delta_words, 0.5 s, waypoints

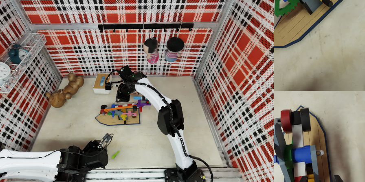R -118 700 523, -56 83 8, 6 -5 100, 29. L -185 759 271, 20 67 72, 76 36 -55, 32. Camera 879, 0 77 64, 100 1 0

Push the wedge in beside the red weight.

R right 0 open 1 L right 31 down 51 near 52 tipnear 30 ccw 3 tipright 4 close 1
